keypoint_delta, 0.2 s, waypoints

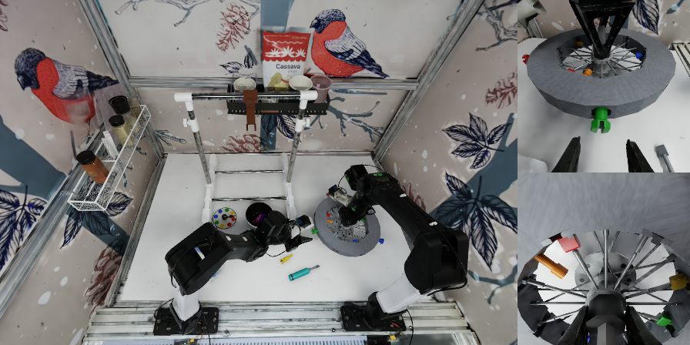R 342 763 396, -1 100 2, 80 -1 60, 32. L 189 786 352, 90 37 23, 24 2 -97, 39. Camera 894, 1 77 63, 100 -1 0

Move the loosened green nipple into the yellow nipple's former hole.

R500500500526500519474500481 L506500503502499497500498506
